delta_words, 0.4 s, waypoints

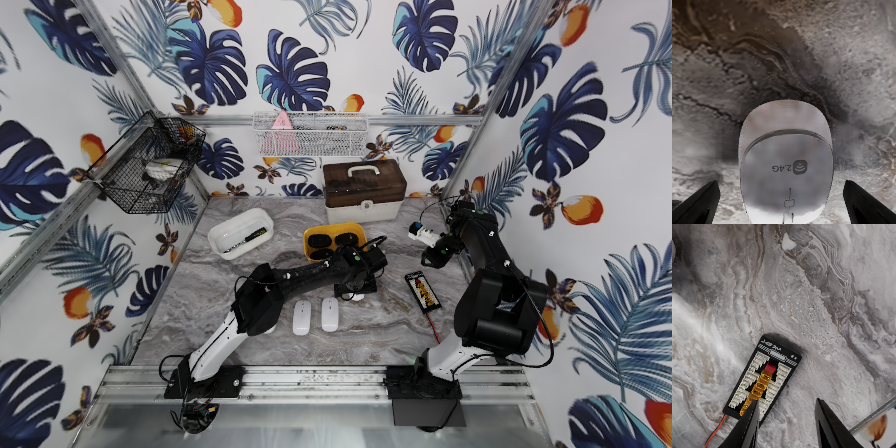R 302 662 385, -18 97 17, 70 1 71, 40. L 66 770 328, 9 98 15, 99 -10 6, 91. Camera 796, 0 78 63, 100 0 0

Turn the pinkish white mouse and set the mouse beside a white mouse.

R right 0 open 1 L right 4 down 9 ccw 1 tipright 1 close 41
